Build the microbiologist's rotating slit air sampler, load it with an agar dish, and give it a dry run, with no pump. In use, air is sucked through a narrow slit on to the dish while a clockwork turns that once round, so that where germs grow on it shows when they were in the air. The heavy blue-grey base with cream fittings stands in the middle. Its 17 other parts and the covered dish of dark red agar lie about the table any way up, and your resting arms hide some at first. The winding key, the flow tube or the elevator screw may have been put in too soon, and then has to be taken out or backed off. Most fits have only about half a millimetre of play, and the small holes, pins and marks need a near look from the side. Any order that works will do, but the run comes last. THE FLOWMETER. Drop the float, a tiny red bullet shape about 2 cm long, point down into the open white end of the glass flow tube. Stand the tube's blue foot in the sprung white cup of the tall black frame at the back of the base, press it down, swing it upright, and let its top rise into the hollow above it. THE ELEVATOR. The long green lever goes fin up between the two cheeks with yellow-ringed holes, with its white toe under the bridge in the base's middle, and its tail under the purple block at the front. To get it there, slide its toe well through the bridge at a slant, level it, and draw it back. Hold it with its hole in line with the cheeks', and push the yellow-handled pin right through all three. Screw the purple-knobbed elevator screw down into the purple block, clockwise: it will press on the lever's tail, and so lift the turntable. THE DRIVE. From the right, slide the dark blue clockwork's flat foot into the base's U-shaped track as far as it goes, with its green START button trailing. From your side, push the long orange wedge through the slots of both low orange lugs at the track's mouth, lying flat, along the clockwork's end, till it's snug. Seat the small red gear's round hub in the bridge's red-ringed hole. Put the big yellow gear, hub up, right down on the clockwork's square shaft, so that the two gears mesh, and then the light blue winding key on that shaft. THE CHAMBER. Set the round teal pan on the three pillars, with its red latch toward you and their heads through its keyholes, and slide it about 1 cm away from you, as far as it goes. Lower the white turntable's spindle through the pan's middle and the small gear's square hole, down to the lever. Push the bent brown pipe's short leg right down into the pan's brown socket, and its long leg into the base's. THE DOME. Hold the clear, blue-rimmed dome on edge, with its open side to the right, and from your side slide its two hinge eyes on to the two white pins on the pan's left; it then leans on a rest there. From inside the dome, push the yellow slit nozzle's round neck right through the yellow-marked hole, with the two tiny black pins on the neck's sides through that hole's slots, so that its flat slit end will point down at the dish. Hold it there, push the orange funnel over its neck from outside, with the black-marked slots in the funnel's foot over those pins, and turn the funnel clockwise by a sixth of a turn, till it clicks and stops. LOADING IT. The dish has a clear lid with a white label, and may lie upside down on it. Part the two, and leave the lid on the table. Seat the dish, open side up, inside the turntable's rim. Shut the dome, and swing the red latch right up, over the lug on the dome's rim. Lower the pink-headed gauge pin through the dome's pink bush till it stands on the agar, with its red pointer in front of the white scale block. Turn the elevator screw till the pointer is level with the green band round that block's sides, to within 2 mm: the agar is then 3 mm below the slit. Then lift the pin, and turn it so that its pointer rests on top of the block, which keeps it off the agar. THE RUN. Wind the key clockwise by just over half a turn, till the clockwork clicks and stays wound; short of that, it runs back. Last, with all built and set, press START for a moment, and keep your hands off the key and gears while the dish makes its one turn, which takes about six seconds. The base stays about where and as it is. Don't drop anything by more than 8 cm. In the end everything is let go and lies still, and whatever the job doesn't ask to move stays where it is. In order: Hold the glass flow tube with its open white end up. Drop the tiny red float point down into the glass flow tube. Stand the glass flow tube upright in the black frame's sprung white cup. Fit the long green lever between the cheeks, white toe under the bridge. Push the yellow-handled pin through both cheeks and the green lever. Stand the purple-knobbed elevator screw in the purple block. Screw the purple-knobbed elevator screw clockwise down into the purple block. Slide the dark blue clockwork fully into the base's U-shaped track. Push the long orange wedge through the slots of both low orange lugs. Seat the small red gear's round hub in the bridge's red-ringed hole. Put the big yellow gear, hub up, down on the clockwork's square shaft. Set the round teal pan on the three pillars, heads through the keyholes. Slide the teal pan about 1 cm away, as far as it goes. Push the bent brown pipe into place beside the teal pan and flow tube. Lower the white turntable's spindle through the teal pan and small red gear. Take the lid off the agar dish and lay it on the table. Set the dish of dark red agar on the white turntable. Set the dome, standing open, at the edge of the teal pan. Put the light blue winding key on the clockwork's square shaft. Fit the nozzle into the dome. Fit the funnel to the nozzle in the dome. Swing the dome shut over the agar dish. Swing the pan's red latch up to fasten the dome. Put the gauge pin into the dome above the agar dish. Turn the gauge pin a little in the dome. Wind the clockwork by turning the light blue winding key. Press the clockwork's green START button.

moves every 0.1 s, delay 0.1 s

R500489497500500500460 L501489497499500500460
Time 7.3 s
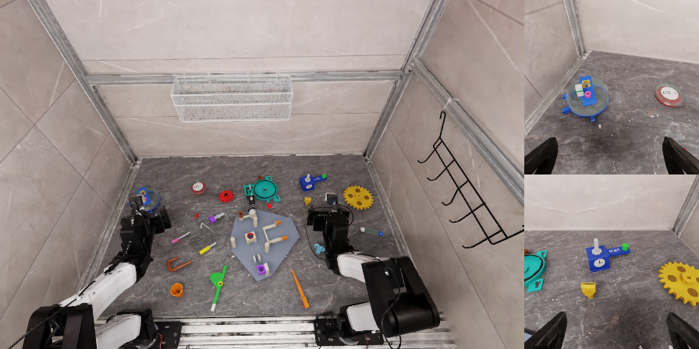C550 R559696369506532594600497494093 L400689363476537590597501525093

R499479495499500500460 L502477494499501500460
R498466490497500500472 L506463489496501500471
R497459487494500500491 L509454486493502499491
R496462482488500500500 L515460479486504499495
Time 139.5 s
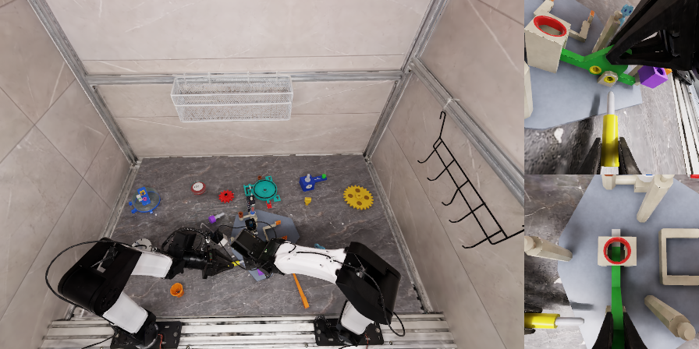C550 R494711333484586548595501531010 L474716322590544502526450417013

R502501495
R502501496
R502501495
R502501495
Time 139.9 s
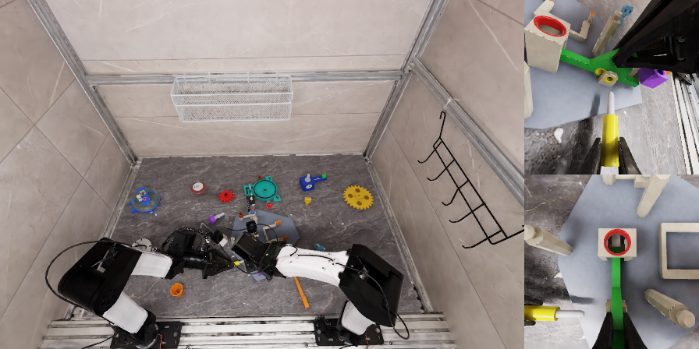C550 R495711331484586548595501531010 L474716322590544502526450417013

R502501495
R502501495
R502501494
R502501495
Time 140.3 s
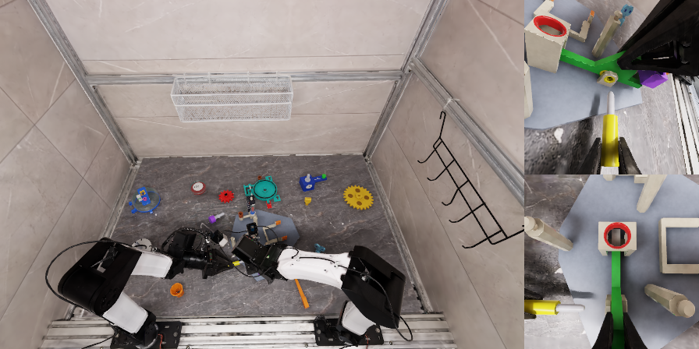C550 R495711329484586548595501530010 L474716322590544502526450417013

R502501497
R501501499
hold
hold
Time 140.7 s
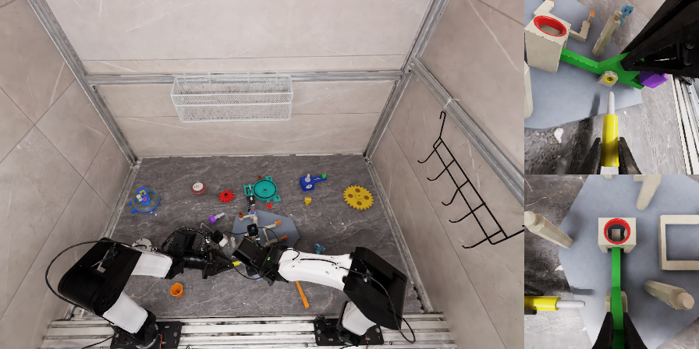C550 R496711328484586549595501530010 L474716322590544502526450417013

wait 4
L502501501
L504503501
L506504501
L508503503
L508501505
L509499507503498499490
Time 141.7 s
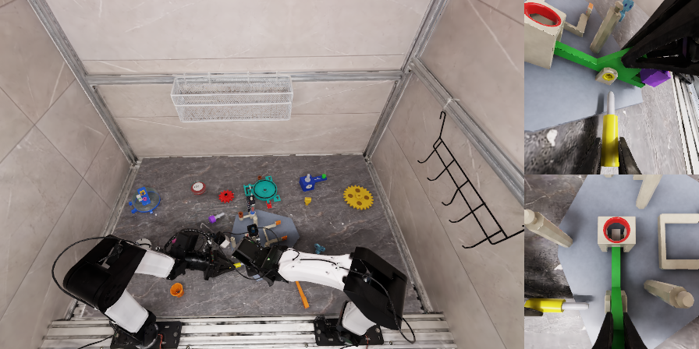C550 R496711328484586549595501530010 L475718321590544500525448418013

L509498508503498499490
L509497509503498499490
L507497508503498499490
L505497508503499499490
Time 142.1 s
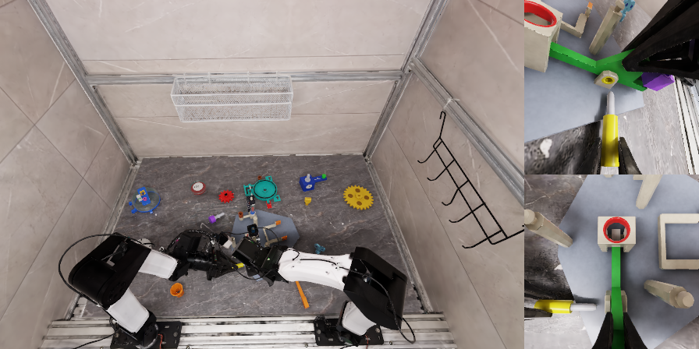C550 R496711328484586549595501530010 L477718322590544500526448419013

L504496508503499499490
L503496507503499499490
L503495508503499499490
L503495507504500499490
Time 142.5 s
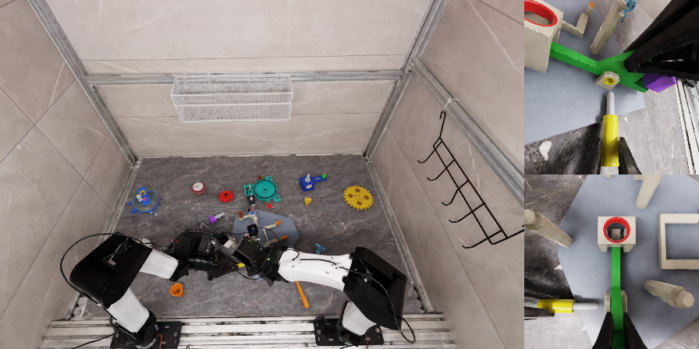C550 R496711328484586549595501530010 L478719322590545501527448419013

L503496507503500499490
L502497505
L501499502
hold
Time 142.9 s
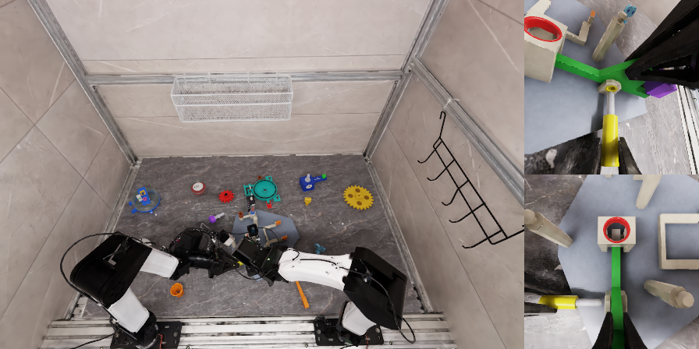C550 R496711328484586549595501530010 L478717324590544502526449418013

hold
hold
R500500500
R500500499
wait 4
L502500500
L504500501
L505500502
L506499504
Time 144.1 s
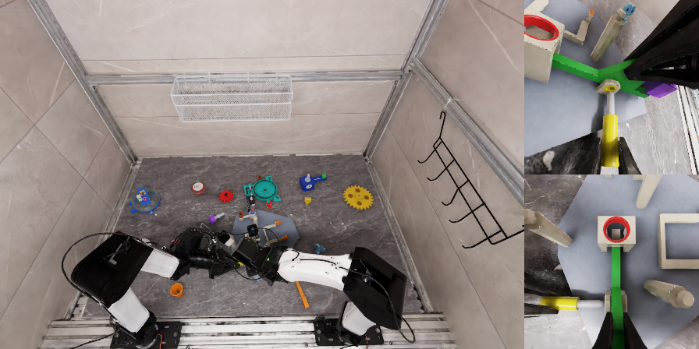C550 R496711328484586549595501530010 L479718323590544501526449418013

L505498504
L503498504
L503497504
L503497504
